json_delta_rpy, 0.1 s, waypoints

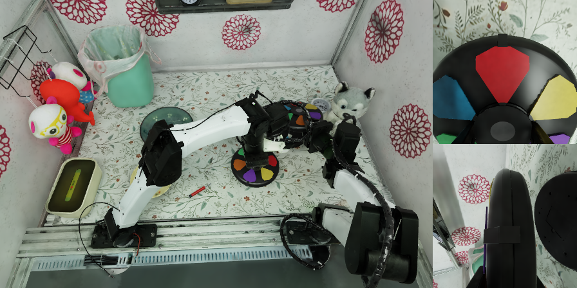R 317 -289 153, 92 28 -28, -28 -6 -96, 33. L 211 -115 101, 0 -13 -99, -99 -11 2, 52. Camera -198 -1 832, 55 1 -84, -1 -100 -2

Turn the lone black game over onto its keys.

{"right": {"position": {"x": 0.0, "y": -0.6, "z": 0.1}, "rotation": {"roll": -0.3, "pitch": -0.1, "yaw": 0.5}, "grip": 0.00}, "left": {"position": {"x": 0.4, "y": 2.1, "z": -0.6}, "rotation": {"roll": -0.1, "pitch": -0.1, "yaw": -0.1}, "grip": 0.33}}
